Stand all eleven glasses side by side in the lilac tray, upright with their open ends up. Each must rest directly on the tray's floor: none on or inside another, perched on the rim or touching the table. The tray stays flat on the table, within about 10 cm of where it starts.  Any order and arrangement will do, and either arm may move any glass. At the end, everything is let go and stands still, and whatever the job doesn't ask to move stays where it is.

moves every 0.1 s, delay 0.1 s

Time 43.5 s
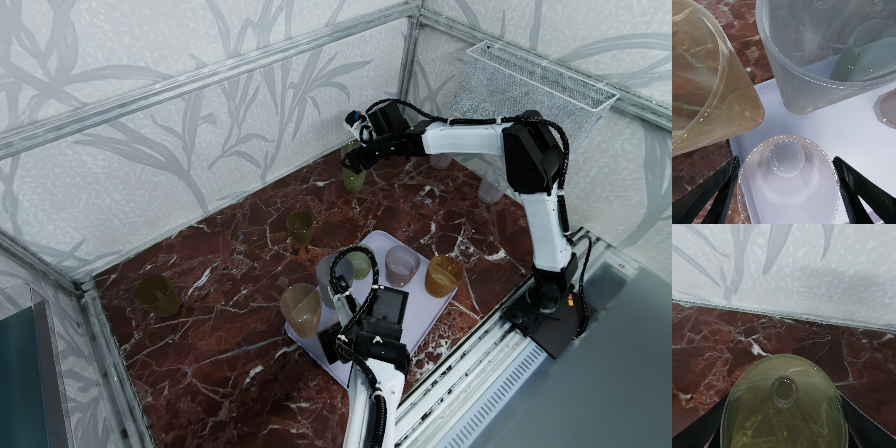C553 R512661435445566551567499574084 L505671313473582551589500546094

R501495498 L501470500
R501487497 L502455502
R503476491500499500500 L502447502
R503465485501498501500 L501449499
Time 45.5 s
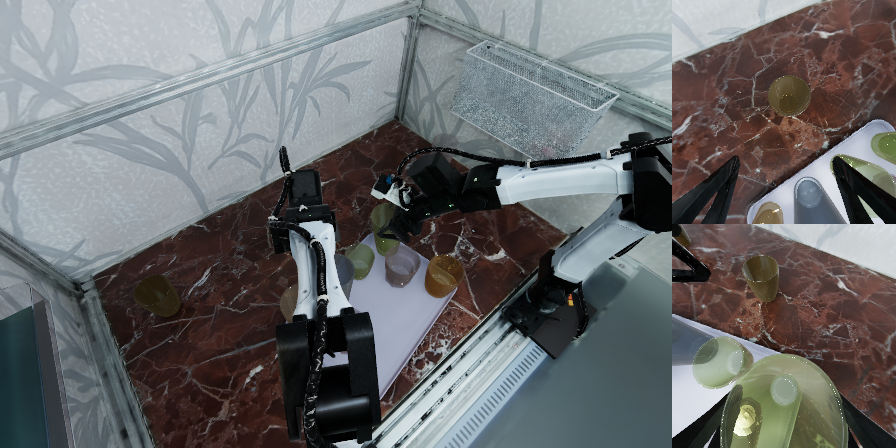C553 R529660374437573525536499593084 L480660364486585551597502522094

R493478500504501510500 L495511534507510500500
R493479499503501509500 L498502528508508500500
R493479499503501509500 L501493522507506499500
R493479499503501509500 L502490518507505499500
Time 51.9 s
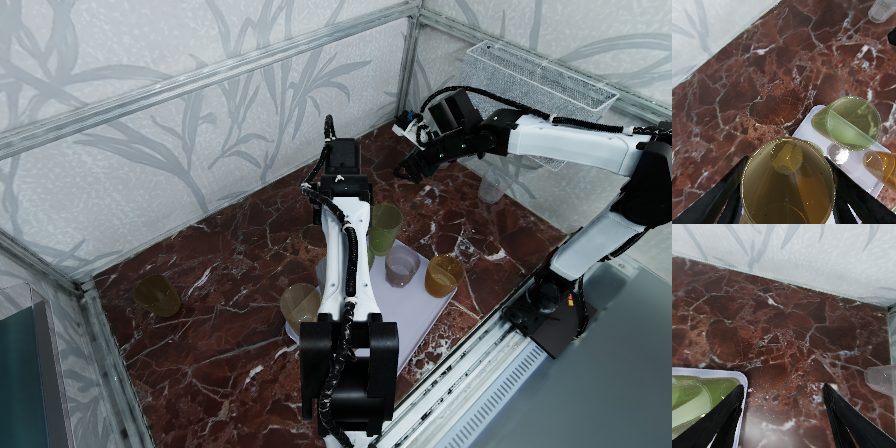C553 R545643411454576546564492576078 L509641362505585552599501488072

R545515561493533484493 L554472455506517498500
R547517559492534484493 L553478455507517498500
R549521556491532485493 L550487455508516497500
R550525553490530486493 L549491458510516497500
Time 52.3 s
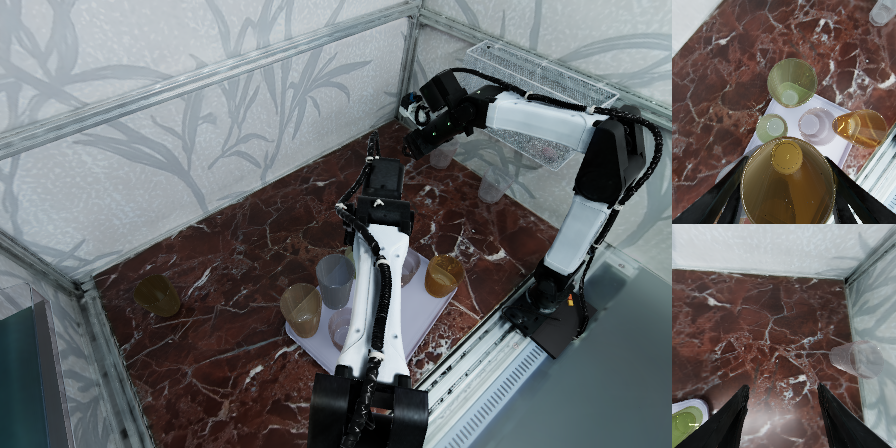C553 R555647432480583552583486554068 L526642343514587546596501471072

R551529549491526488493 L546498464511515496500
R550531546492522490493 L546502469512514495500
R544530536494515492493 L542510480512511494500
R537526530495509494493 L540515488512509494500
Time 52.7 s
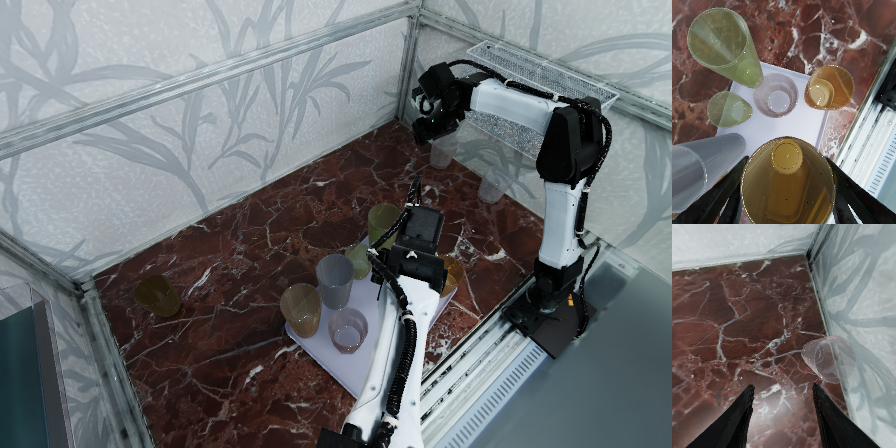C553 R569656450499587548592482535058 L540652325521589542589500455072

R525518519497505496493 L533519504513507493500
R516512514499502497493 L528521517513505493500
R508506507499501498493 L521515527514503493500
R504503504500500498493 L518513530513503493500
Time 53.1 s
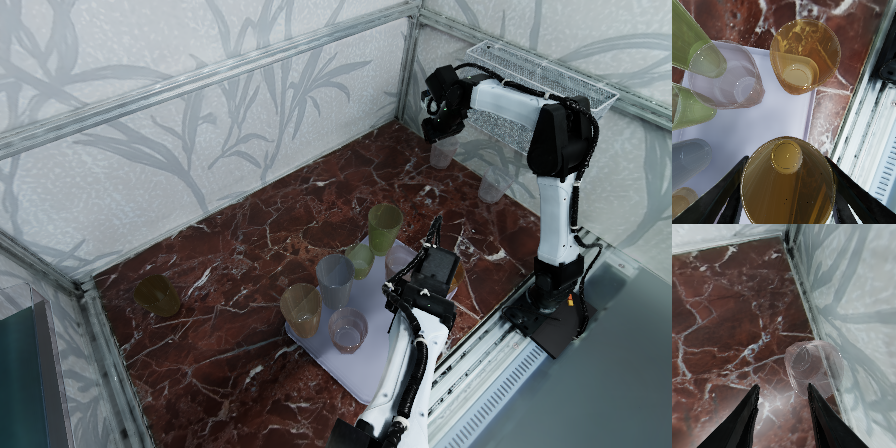C553 R576660454502589546593481532047 L546666321524588540586500449072

R503503503500500498493 L516505527512503493500
R503503502499500498493 L514497524512502494500
R503504502499501498493 L512487522511502494500
R503503502499501499493 L511483520510502494500
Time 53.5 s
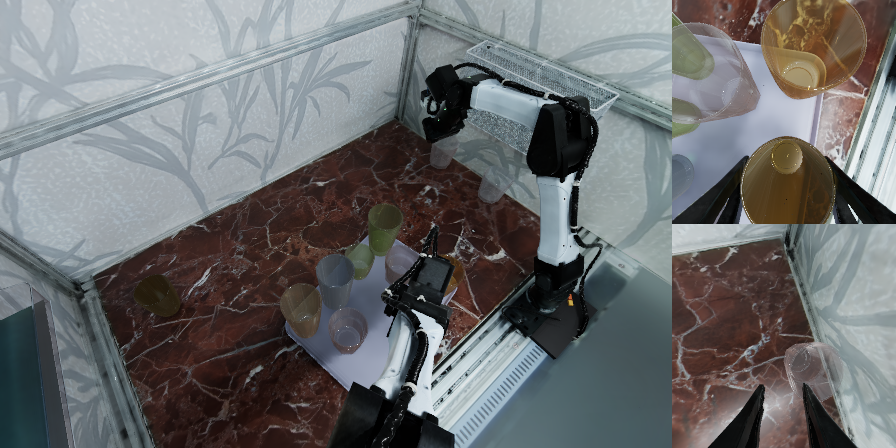C553 R575660455502588547593481532037 L547673323526587543586500448072

R504504501499501499495 L510483517509502495500
R504503500 L509484515508501496500
R504502499 L508485514507501496500
R502502499 L508486513506501496500
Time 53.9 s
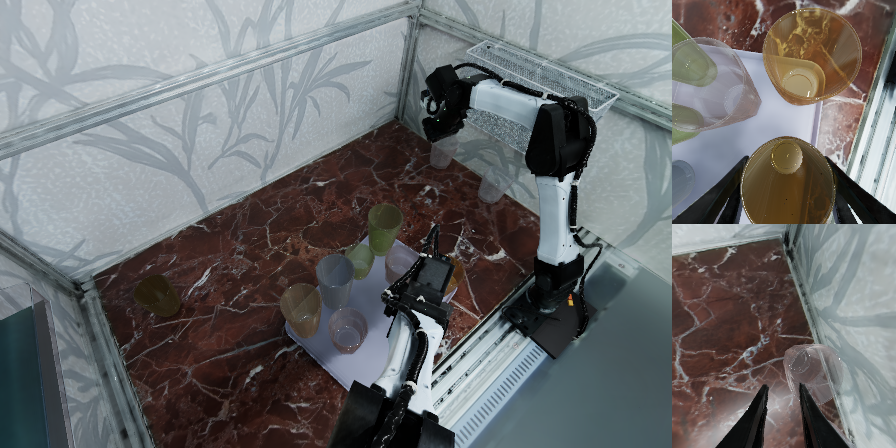C553 R576661455503588547593481532033 L548672325527585545585501448072

R502502499 L507487512506501496500
R502502499 L506488510505501497500
R501501499 L505490508504501498500
L503492505
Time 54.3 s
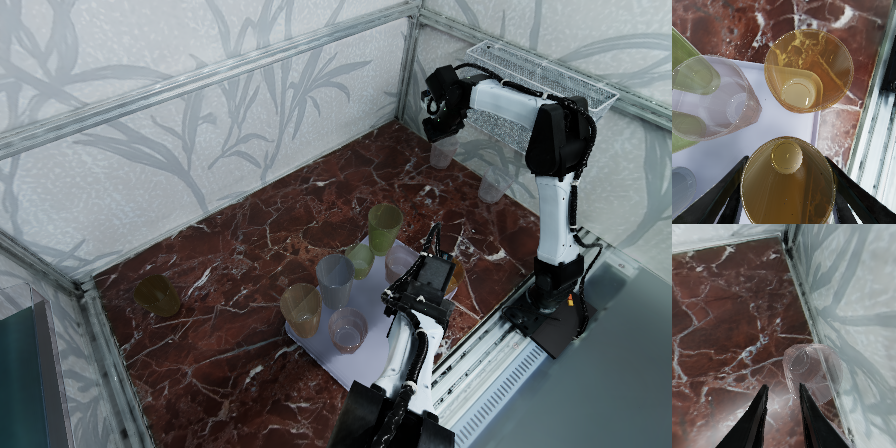C553 R576661455503589546593480532033 L549670327529583548585501447072

L502494504
L501497501
hold
hold
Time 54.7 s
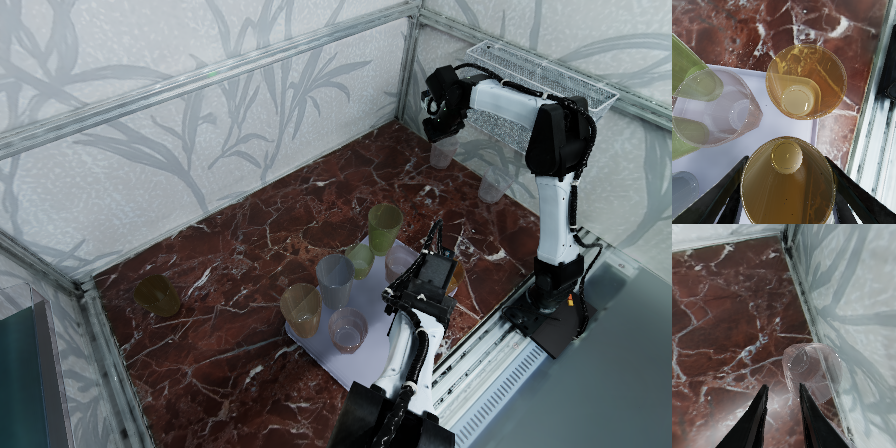C553 R576661455503589546593480532033 L550669328530582549585501447072

hold
R501508503 L499502499
R503516506 L499505499499500499500
R504527509 L500509499
R505536511 L500514498
R503532510 L500516497
R500524510 L498518495
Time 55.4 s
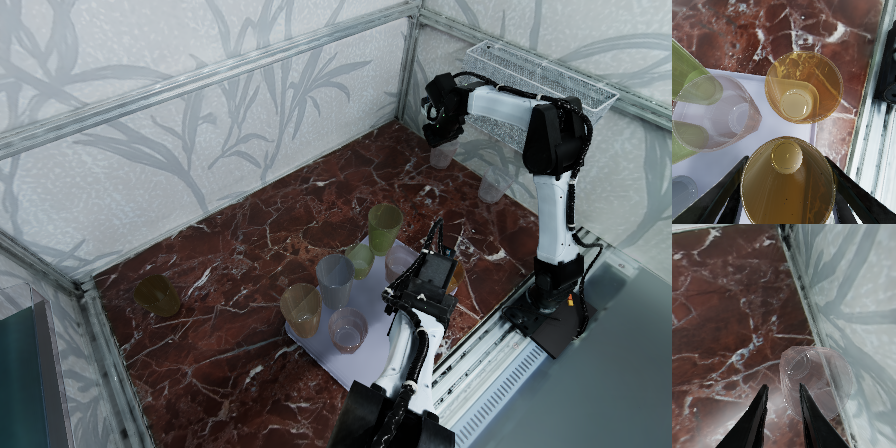C553 R579671457505590544593479531033 L551669329532581550584500446072

R497510508503498501500 L497516494
R496502506503498502500 L497513495
R497500503502499501495 L497512495
R497501501501499501495 L497513494
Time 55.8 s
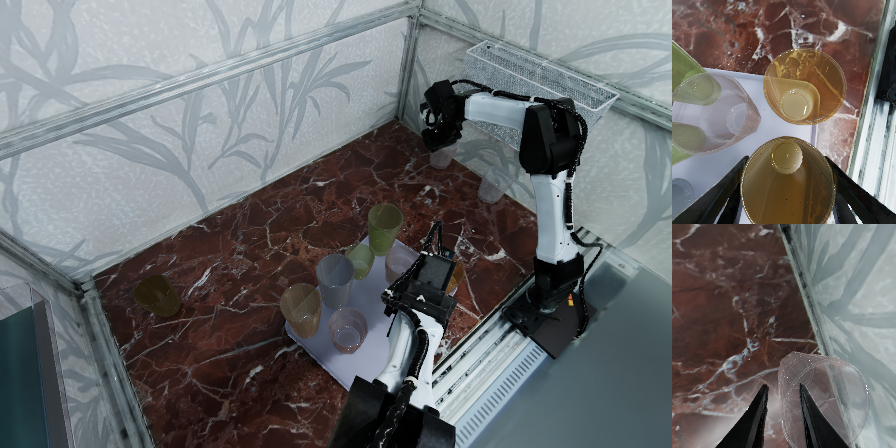C553 R579673459505589546593479531031 L551670329532580550584500446072

R498502501501499501493 L497512494
R498502501501499501493 L498507496
R498502500501499501493 L499502499
R498500500500499501493
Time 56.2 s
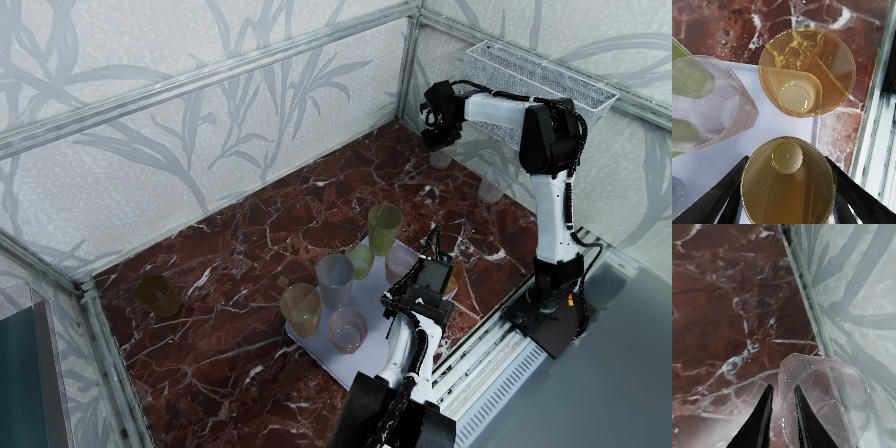C553 R579674459505589546593479531021 L550673327531582548584500446072

R498499500500499501493
R498497500501500501493
R498497500501500501493
R499498500500500501494
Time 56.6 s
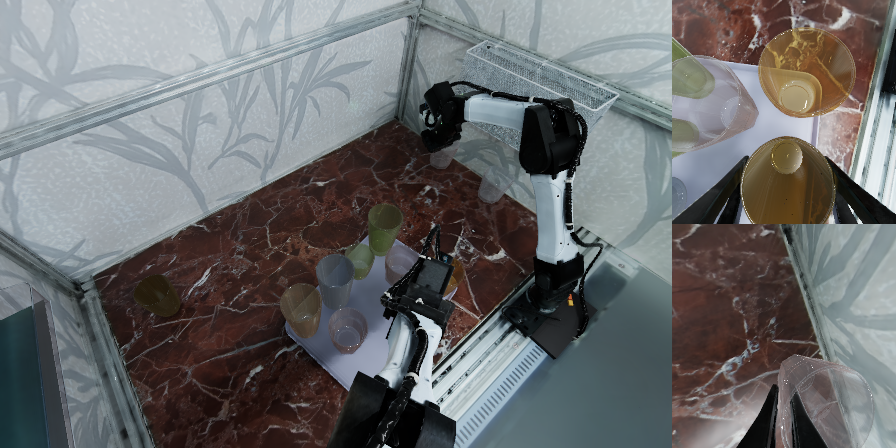C553 R579674459504588546593479531011 L550673327531582548584500446072

R499498499500500500495
R500498499500500500495
R500498499500500500495
R500498499500500500506
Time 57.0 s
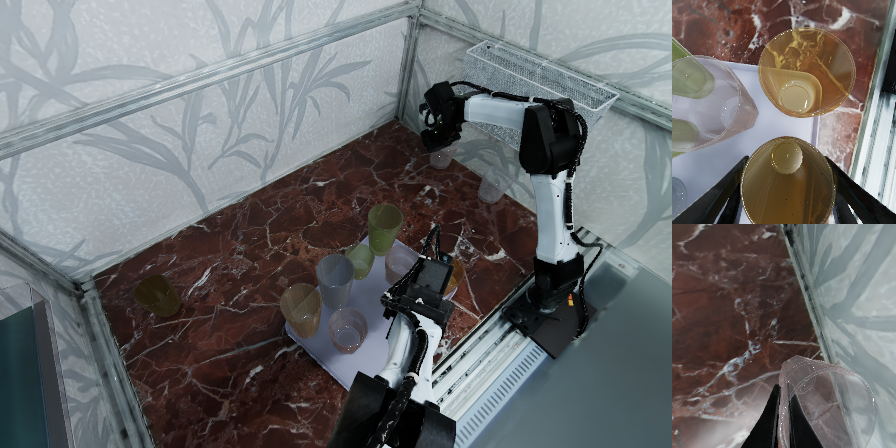C553 R578674459504589546593480532010 L550673327531582548584500446072

R501498499
R501498499
R501498499 L500500500500500499514
R501498499 L500500500500500499514
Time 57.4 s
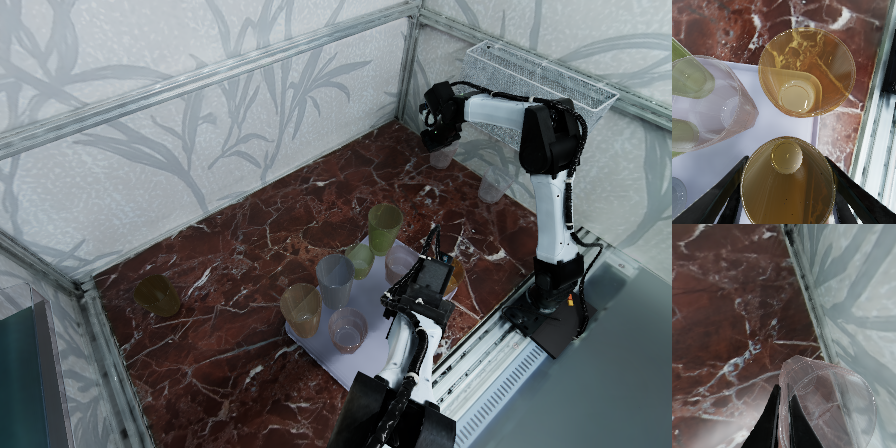C553 R578674459504589546593480532010 L550673327531582548584500446076

L500500500500500499509
hold
hold
hold
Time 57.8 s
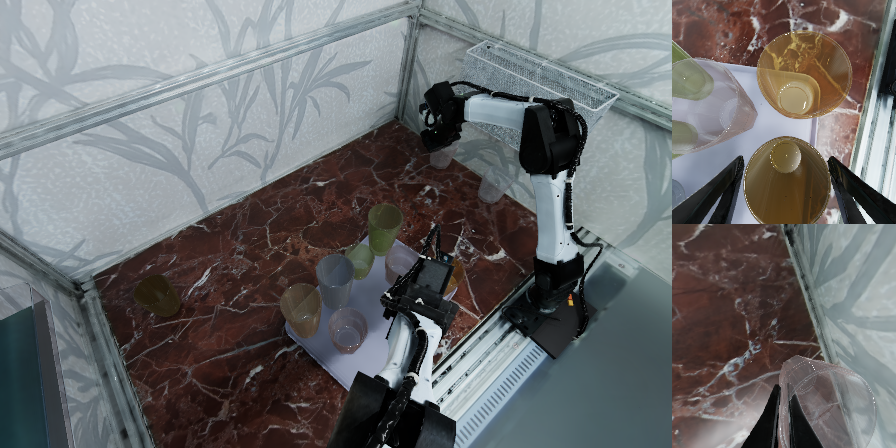C553 R578674459504589546593480532010 L550673327532582548584499446085

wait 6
R498492498 L500492500
R496484496 L500484500
R492472487 L500470499
R487459482 L500455500
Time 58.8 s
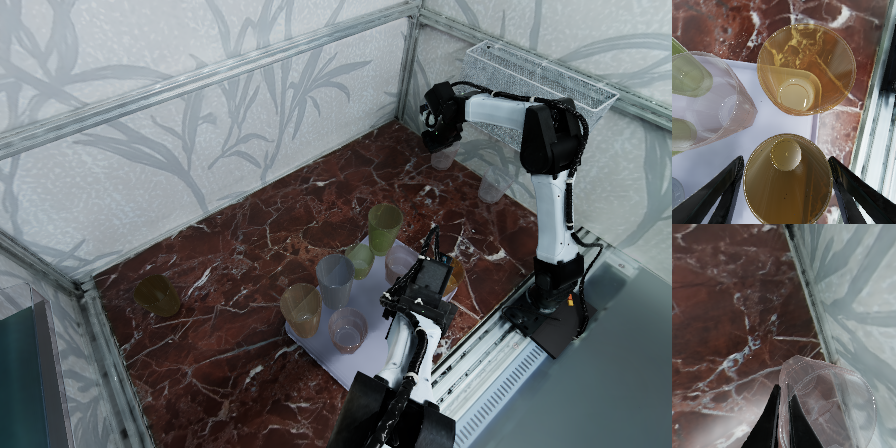C553 R579674456505590543592479533010 L550673326531583546584499446085

R481450470504501502500 L492445499503497499500
R476448460505501502500 L483445494502495500500
R477456447504502501500 L463452486499489501510
R480466438502502500500 L448455481497485502510
